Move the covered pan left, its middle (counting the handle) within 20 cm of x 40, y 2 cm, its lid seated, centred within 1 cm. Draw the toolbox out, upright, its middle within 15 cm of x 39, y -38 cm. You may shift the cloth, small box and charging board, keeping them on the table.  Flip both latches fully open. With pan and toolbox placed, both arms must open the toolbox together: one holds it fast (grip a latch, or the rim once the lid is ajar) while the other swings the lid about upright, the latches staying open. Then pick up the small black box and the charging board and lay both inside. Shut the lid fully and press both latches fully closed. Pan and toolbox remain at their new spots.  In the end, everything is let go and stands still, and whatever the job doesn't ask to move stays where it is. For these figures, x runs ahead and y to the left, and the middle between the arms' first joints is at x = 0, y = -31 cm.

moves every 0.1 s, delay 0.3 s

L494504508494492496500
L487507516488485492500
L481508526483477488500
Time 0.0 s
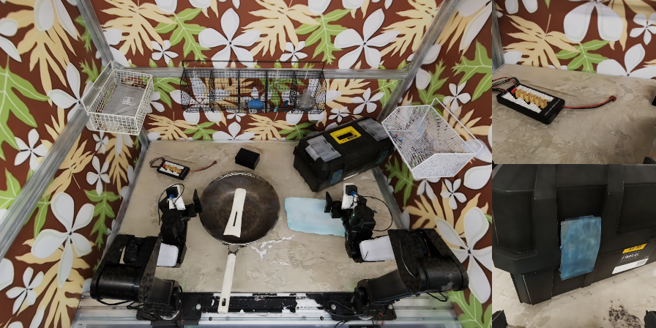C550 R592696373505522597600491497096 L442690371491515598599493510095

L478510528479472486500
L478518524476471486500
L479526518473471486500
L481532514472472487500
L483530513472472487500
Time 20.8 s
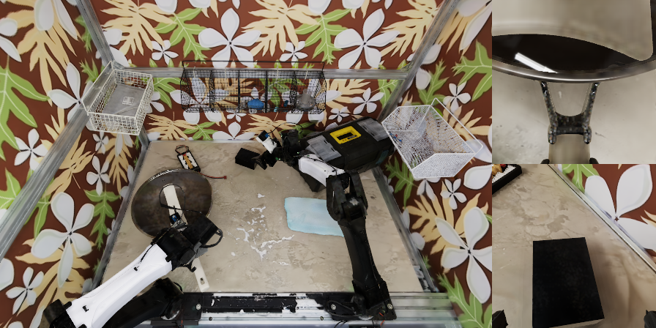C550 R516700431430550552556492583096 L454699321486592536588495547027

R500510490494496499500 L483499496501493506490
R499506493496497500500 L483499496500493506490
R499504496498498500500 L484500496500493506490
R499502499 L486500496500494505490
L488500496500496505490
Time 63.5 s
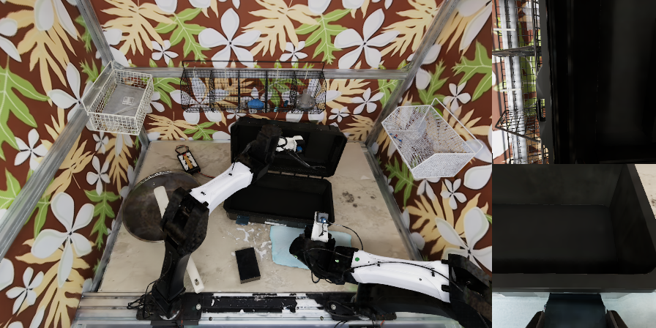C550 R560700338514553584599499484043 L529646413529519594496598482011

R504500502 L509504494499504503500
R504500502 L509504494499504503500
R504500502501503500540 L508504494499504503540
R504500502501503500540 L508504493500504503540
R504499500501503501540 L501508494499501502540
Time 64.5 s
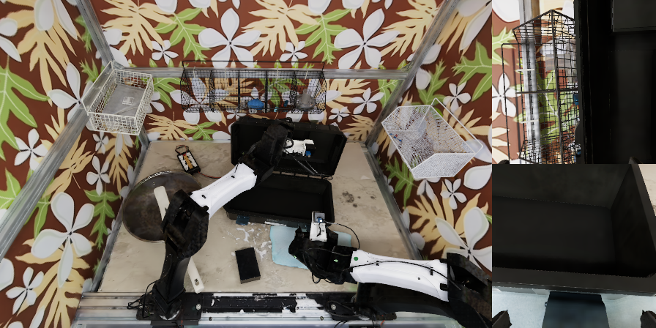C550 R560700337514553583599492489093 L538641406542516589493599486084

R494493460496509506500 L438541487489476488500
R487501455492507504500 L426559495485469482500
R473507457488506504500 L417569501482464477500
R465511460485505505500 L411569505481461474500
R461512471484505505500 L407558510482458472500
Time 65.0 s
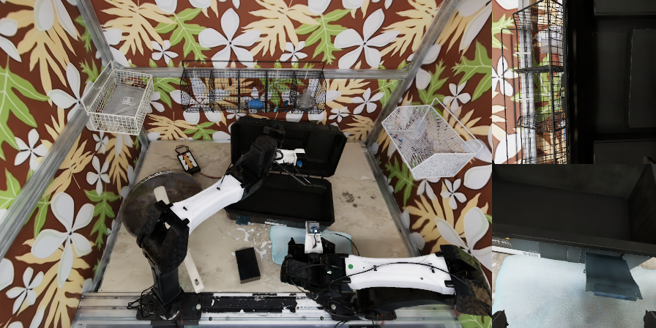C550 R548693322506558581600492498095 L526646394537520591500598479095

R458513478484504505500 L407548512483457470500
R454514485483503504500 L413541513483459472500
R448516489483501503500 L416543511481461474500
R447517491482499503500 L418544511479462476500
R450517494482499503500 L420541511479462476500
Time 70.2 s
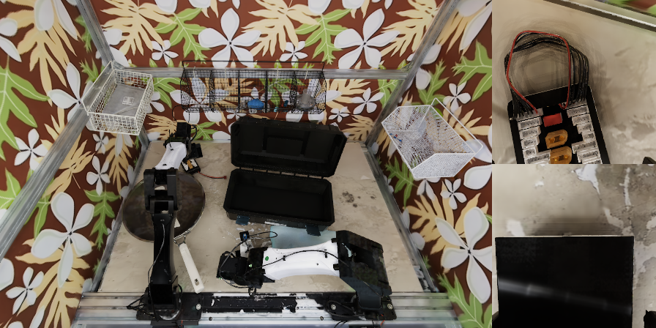C550 R504717312496593537598497518095 L432714436486586550596500528095

R499504498 L495516500
R500504498 L495516500
R500504498 L496516499
R500503498 L497514498
R500502499 L499508499
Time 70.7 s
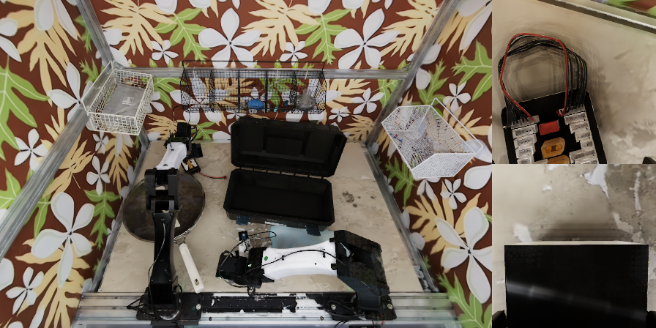C550 R502718312494592538598499518095 L432715437486585550596499528095

L501501499
L501497500
L501498500
L501498500
hold
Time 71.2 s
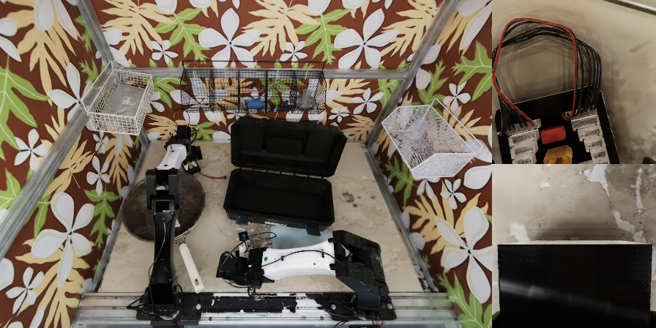C550 R503719312494593538598498519095 L431719437486587548596500529095

hold
hold
hold
hold
hold
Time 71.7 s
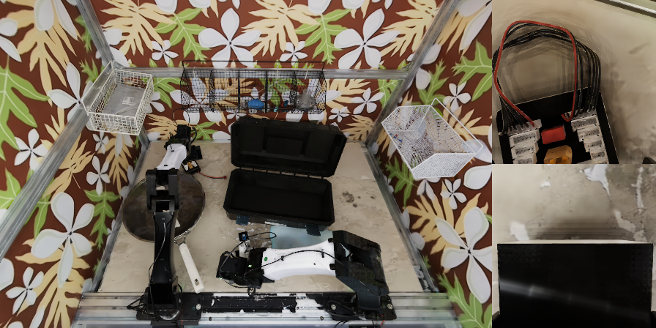C550 R503719312494593537598498519095 L431719437486587548596500529095

R500499500500500500460 L501499500500500500460
R500499500500500500460 L500499500500500500460
R500499500500500500460 L501499500500500500460
R500499500500500500460 L501499500500500500460
R500499500500500500460 L501499500500500500460
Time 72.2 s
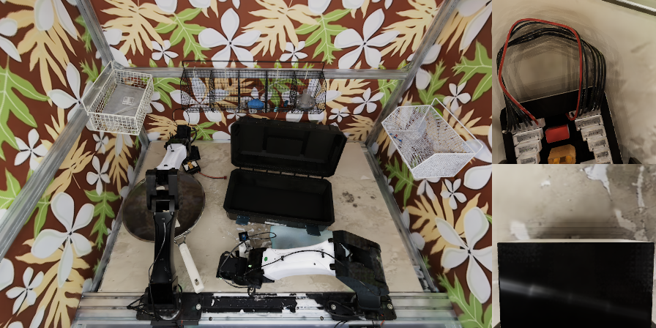C550 R503719312494593537598498519069 L431719436485587548596500529074

R500499500500500500460 L500499500500500500460
R501489498 L501488497
R502479496 L502477495
R514466496500502500490 L502455494505499500490
R525455498501504501490 L502433494510499500490
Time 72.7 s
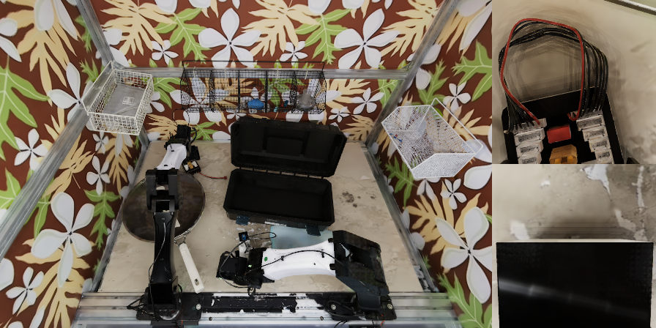C550 R503719312494593537598498519069 L431719436485587548596500529074

R537445501501505503490 L501411496516498500490
R549445503502507503490 L500395501521497500490
R558452504501508501490 L504399493521495499490
R562458505501509499490 L508413480518494498490
R564460506501510498490 L513438467512493498490
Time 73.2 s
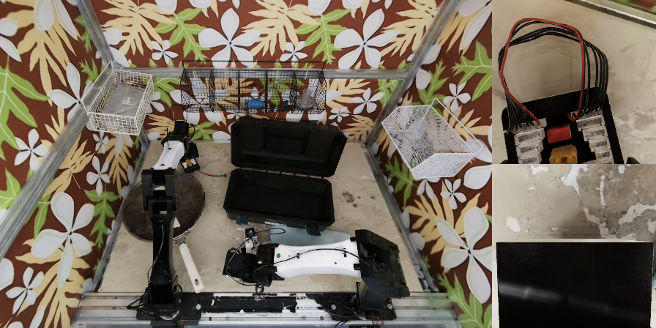C550 R511705311494593537599500517069 L431703434486584552595497531074

R567461505501511498490 L516452463509492498490
R568464506501512498490 L517463460507491498490
R568468506501513498490 L517469456506491497490
R565485508500517497490 L518474449504490497490
R564500510500520497490 L518477443503489497490
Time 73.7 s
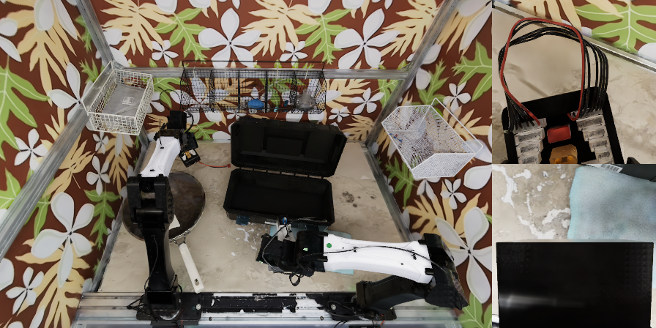C550 R532690313497593537600501507069 L436683422485580559593491536074

R544506507500515496490 L522482439502488497490
R523503503500509498490 L524488436500488496490
R505497501502503500490 L527493440499488496490
R501497502502502501490 L528496444498487496490
R501497502 L531499452499487497490
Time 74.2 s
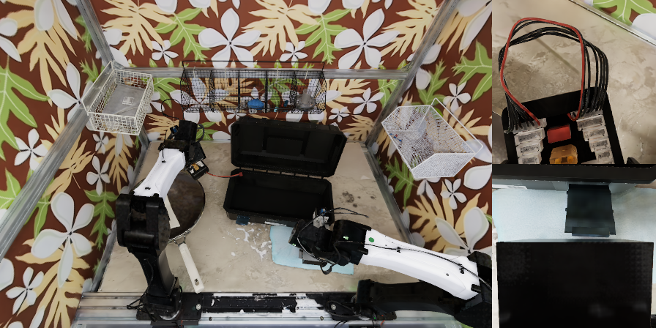C550 R555686316507593536599498486069 L448678398484582555589487545074

R501497502 L534501456499487497490
R501497501 L538503463500486497490
R501497501 L541503469501486497490
R501497502 L546504478502486498490
R501498502 L549505487502486498490
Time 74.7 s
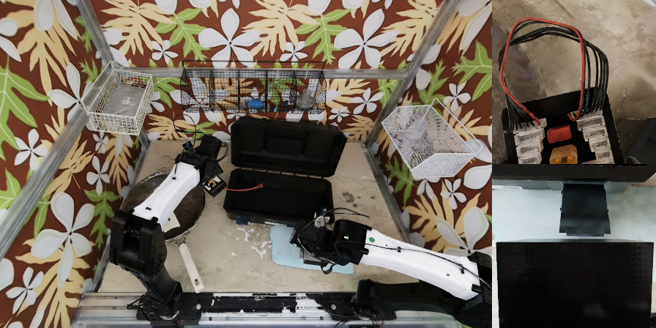C550 R555686316507593536599498485069 L464679381485585550584484552074

R501498502 L555507499504486499490
R501498501 L558508505505486499490
R500499501 L559507508505486499490
L560506510506486499490
L558506510506487500490
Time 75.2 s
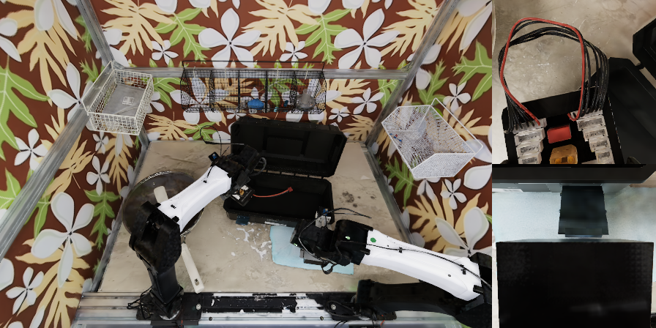C550 R555686316507593537599499484069 L493683374485586548578480560074

L557506508505487501490
L532504504503490502490
L506502500502492504490
L485499496501494506490
L481495500502495506490
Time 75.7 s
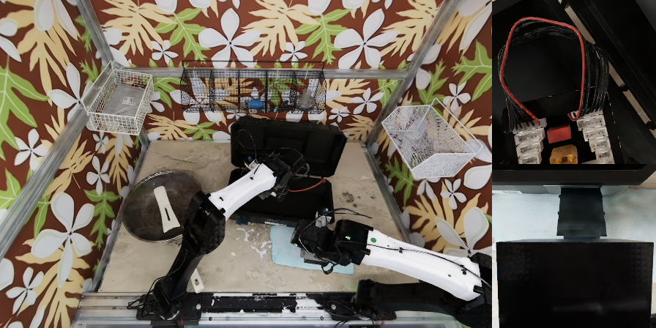C550 R555686316507593537599498484069 L524687379487585552569471566074

L485494503502497505490
L486494503502498504490
L489494503502498504490
L492495502502499502490
L496495500
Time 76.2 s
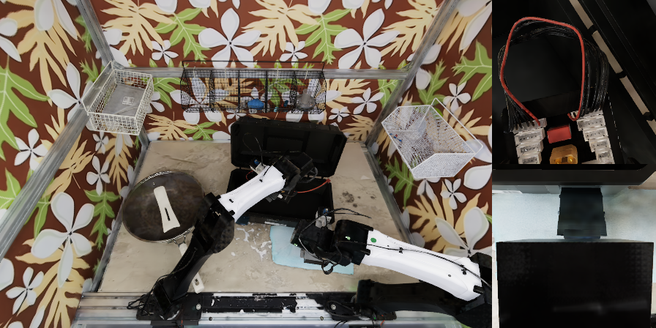C550 R555686316507593537599499484069 L523688377482585550568474569074

L499496499
L500495499
L500495499
L501496499
L501498499
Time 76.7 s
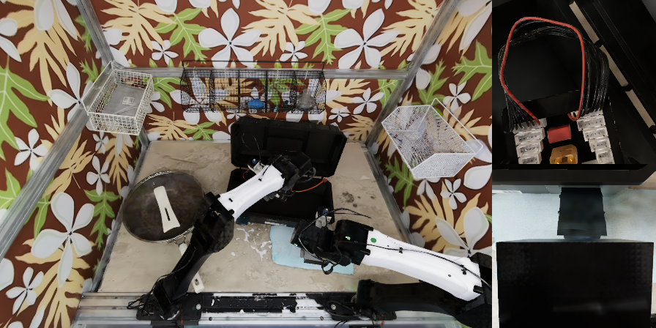C550 R555686316507593537599498484069 L520687378479584551567475570074

hold
hold
hold
hold
hold
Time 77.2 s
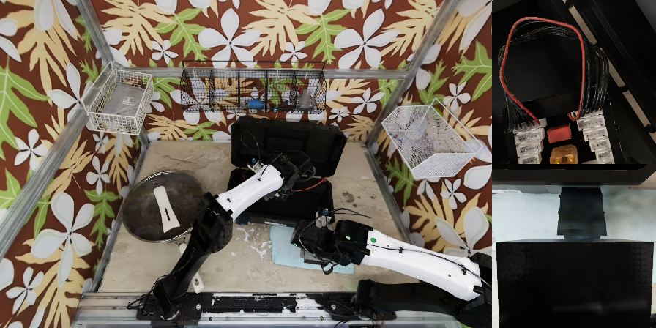C550 R555686316507593537599499484069 L520686378479583551567474569074

L502514500495502501490
L502527500491503502490
L502539500487504503490
L502551501483505504490
L503558500481505505490
L504557499481505504490
L504549497482504503490
L504544496484503502490
L503539496486502502490
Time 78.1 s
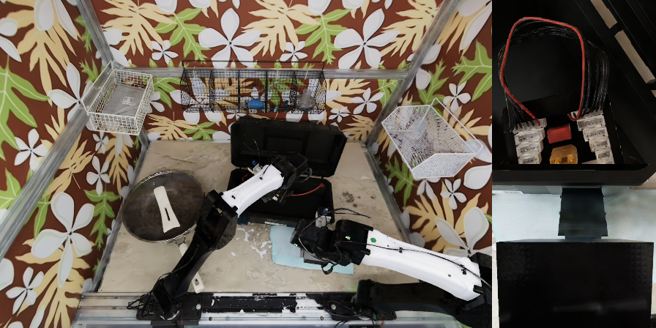C550 R555686316507593537599499484069 L520697379478588542570484570074

L501538494487502502490
L500533494489502502490
L499529494491501501490
L499523495493501501490
L499522496494501501490
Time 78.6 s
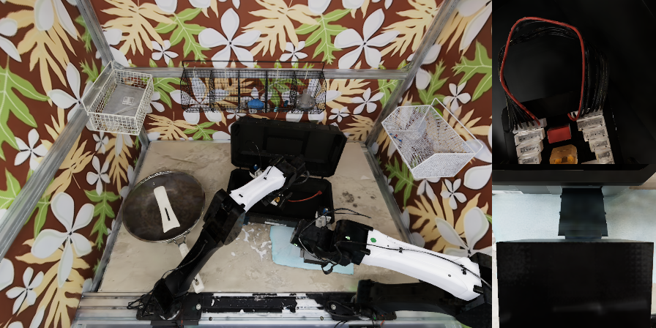C550 R555686316507593537599499484069 L521708379477592531571494570074

L499521496494501502490
L499519497494501502490
L499519497495501501490
L499518497495501501490
L499516497495500501490
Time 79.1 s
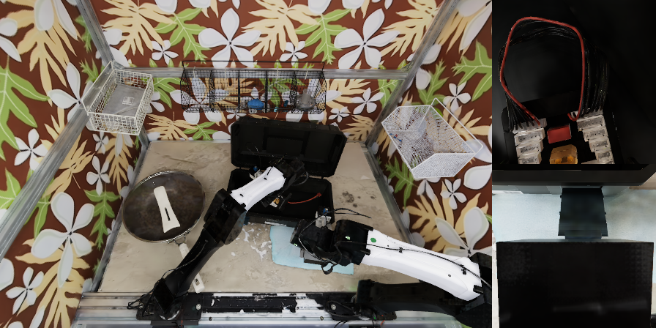C550 R555686316507593537599499484069 L521710379478593529572496570074

L499513497496500501490
L500508498
hold
L501494500
L500495500
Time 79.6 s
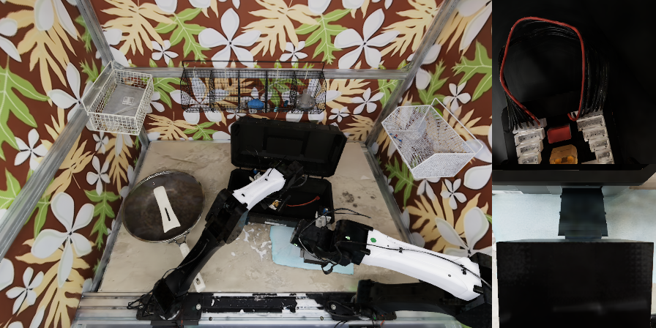C550 R555686316507593537599499484069 L521715378476594525572500569074

L500496500
L500496500
L500496500
L500497500
hold
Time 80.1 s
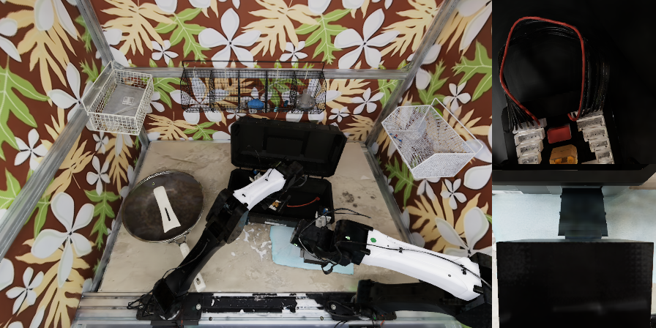C550 R555686316507593537599499484069 L521715378477594524572500569074

L500498500
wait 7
L500499500501500500514
L500499500501500500513
L500499500501500500512
hold
hold
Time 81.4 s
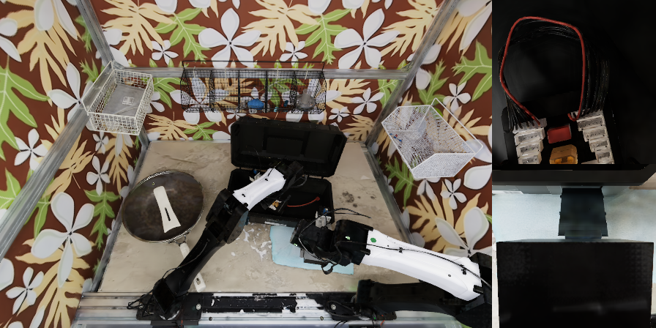C550 R555686316507593537599499484069 L521715378477594524572500569086

hold
L500488501
L500478501
L500465501503500500500
L499458499505500500500
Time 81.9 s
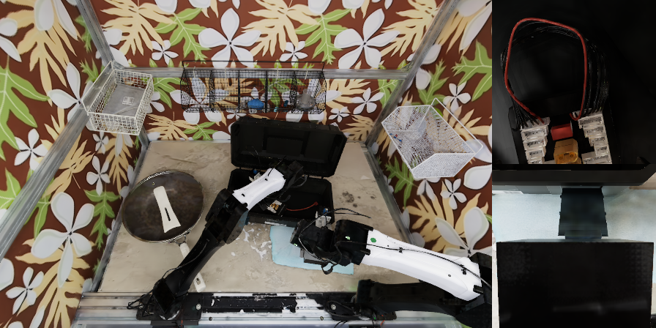C550 R555686316507593537599499484069 L521715378476594524572500569086

L496455497510500501500
L495449497516500500500
L497448500521504503500
L501451506525508505500
L503464513524511509500
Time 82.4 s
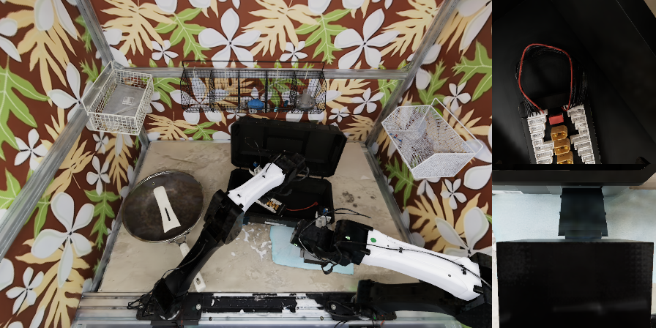C550 R555686316507593537599499484069 L520700378478592533572493569086

L502476516521513512500
L502481519520516516500
L502480519520518518500
L503474520521522521500
L505469521521524523500
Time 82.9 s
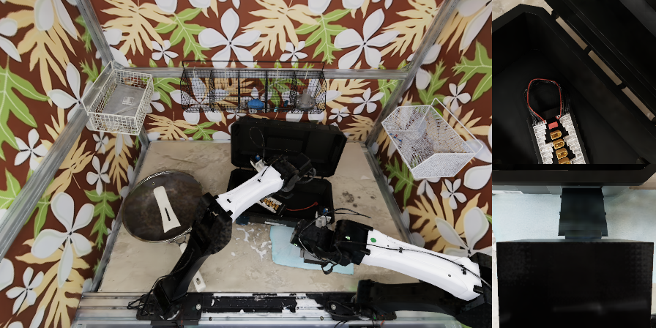C550 R555686316507593537599499484069 L519685378476579556580483557086

L507467522519525524500
L508467522517525526500
L509470520514523525500
L509473518512521524500
L508474518510520524500
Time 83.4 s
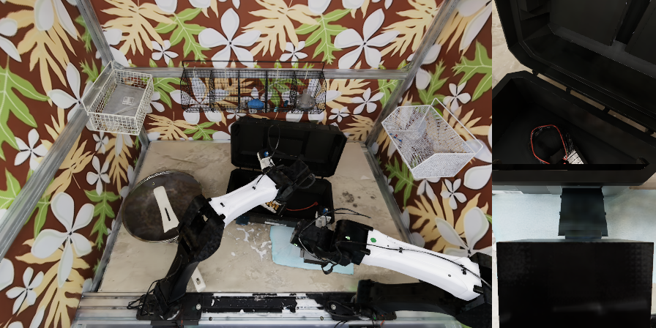C550 R555686316507593537599499484069 L517677383477558578596501528086

L508475517509519524500
R502494525 L508474516508519525500
R503489550 L506474517507519526500
R504484567 L504474517507519527500
R500483568501495500490 L503473518507520527500
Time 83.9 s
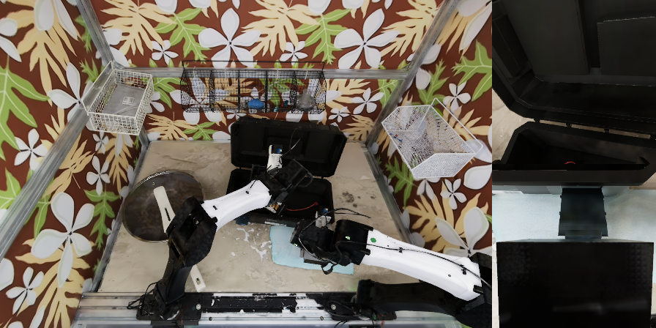C550 R555686317507593537599499484069 L518671387482545587596527506086

R503483557500491501490 L505474517506520526500
R507482550500491501490 L507474517506521525500
R508496542500492501490 L509475516506521524500
R504510538499492501490 L510477515506521523500
R500526540499493501490 L511476515506522524500
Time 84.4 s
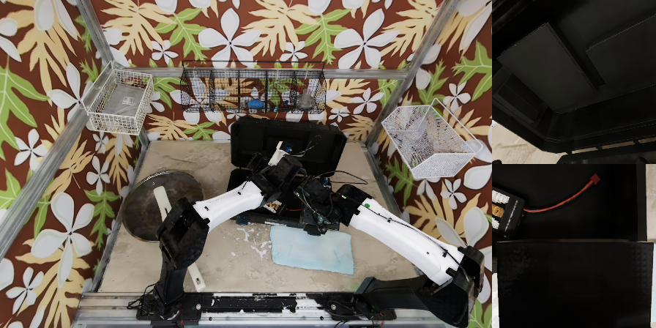C550 R560679343510592537598498478069 L517662391489535593578561486086

R498533546499494502490 L511474515507524524500
R497533538501495502490 L510472516508527526500
R496531526502496503490 L511469516510529527500
R495528513502496503490 L512468516511530526500
R495528507502497503490 L514468514512530525500
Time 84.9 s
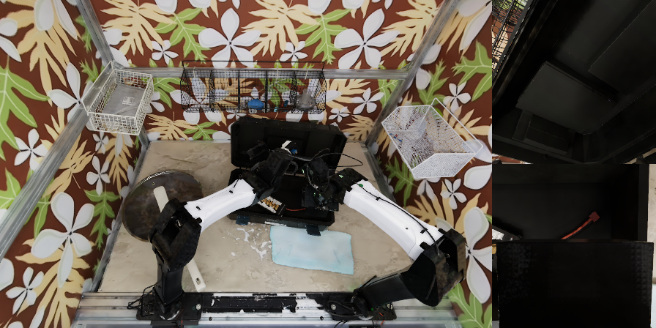C550 R563685357510593535598496481069 L517657395498531595552581474086

R496535506501498503490 L515470513512530523500
R497542505501499503490 L516472512512530522500
R497546505501499503490 L517475514511527519500
R497546506502500503490 L518475515511525515500
R496539507503500504490 L521476518510519509500
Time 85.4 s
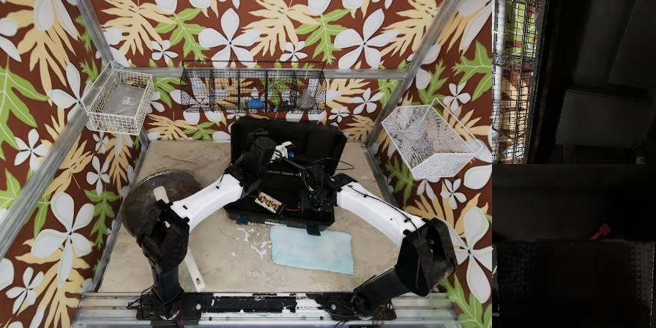C550 R562696360509593536599496484069 L516649400517527595514595470086

R496533508503500504490 L522482521508515504500
R497524508503500504490 L524494525505511502500
R497518507503500504490 L523507528502508501500
R498513504502499503490 L522511529501506500500
R499509502 L520509528501505499500
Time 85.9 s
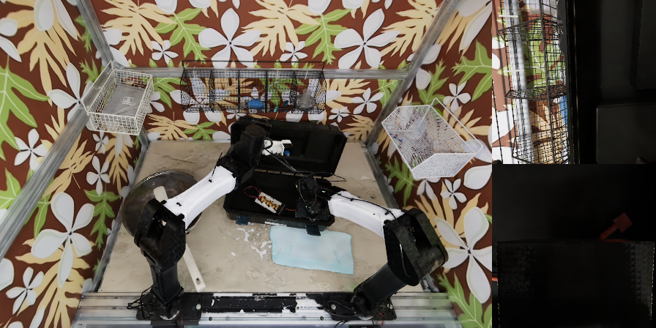C550 R562713360509593536599496484069 L519641405532523592492597478086

R500507501 L516504521501505498500
R500506500 L512502514502504498500
R501507498 L510501509502504498500
R501507498 L510501508502504498500
R501506498 L510501508502504498500
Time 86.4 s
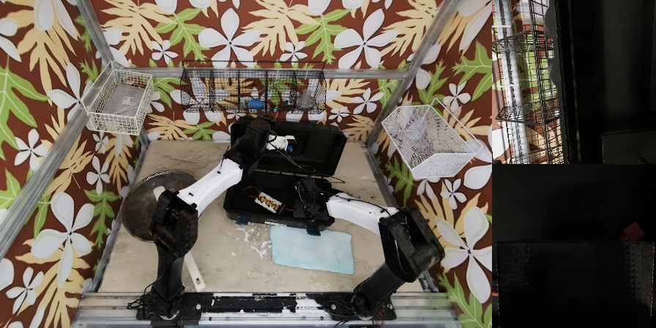C550 R562714362508592538599498484069 L522644412533524591490597478086

R500504499 L510501508502504498500
R500503499 L508501507502503498500
R500503498 L506498506502502498500
R500502498 L503495503502501498500
R500502497 L502493502
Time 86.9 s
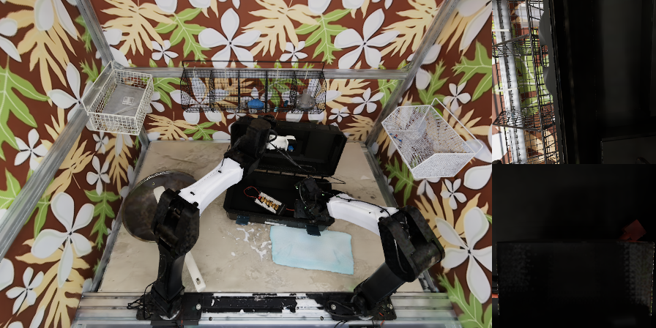C550 R562715362507592538599499485069 L524645413535525590489597478086

R500502497 L500495500
R500502497 L499498500
R500502497
R500502497
R500502497
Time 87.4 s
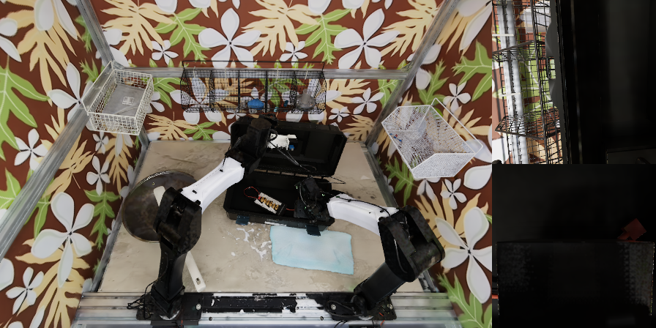C550 R562715362506592539599500485069 L525645414537522590491598480086

R500502497
R501502498
R501502498
R501501498
R501501498
R501501498
R501501498
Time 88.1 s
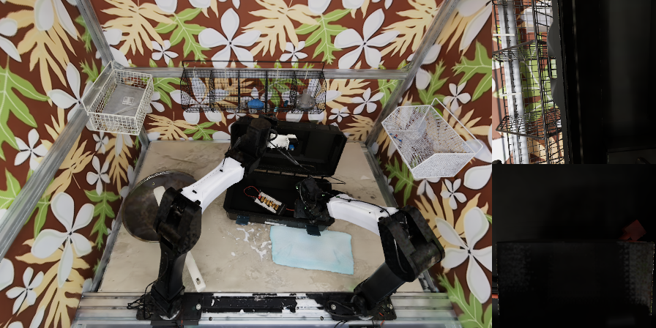C550 R562715362506592538599500485069 L525644414537522590491598480086

R501501498
R501501498
R501501498
R501500499499500500517 L500501499499500500460
R501500499499500500517 L500501499499500500460
R501498498499500500515 L500501499499500500460
R501494500 L500501499500500500460
R501481500 L500500500500500500469
R500467501 L500496500501500499490
R500453501 L501493500
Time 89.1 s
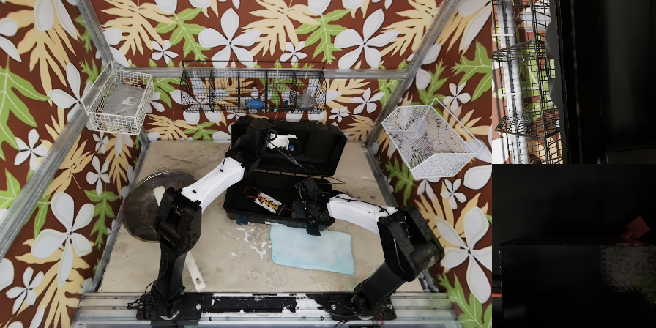C550 R562716362506593537599500485084 L525646414537524590490597478017

R500441503 L501494500
R500432503505501501500 L501494500
R500429501506501501500 L501494500
R508441482506501501500 L500496495505501500490
R515453464507502500500 L500497490508501499490
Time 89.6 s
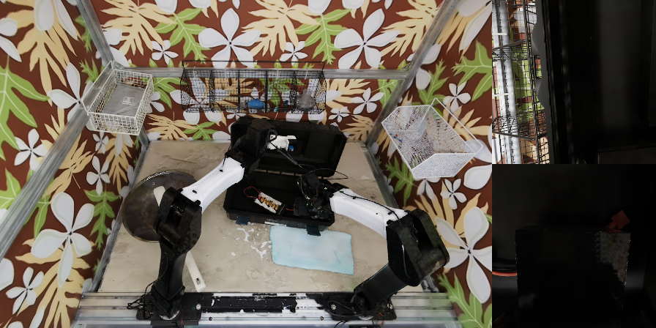C550 R562707360507594533599497485084 L525646414537525590491597477012

R522466447508503499500 L498496479513500497490
R526474441509504499500 L496495469515500497490
R529479441510505498500 L492496460519500496504
R529479443511506498500 L492498456521499495500
R529479443512507498500 L491502452521499493500
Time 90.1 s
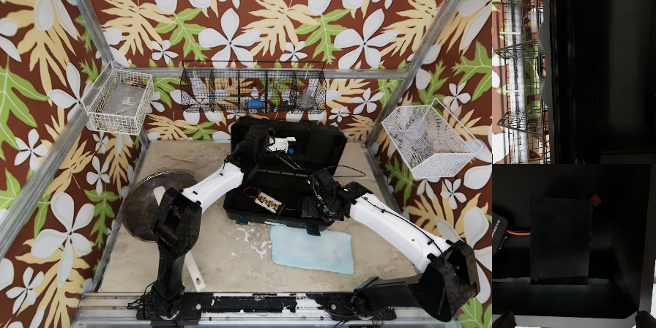C550 R567690344506593537599499487084 L524646410538512592497599489010

R531480443511508498500 L491505450520499492500
R526485464509509498500 L491511449515500493500
R520490485507510498500 L492515449509500493500
R514494501505510498500 L493522450503500494490
R507493506506507499500 L494528451498501495490
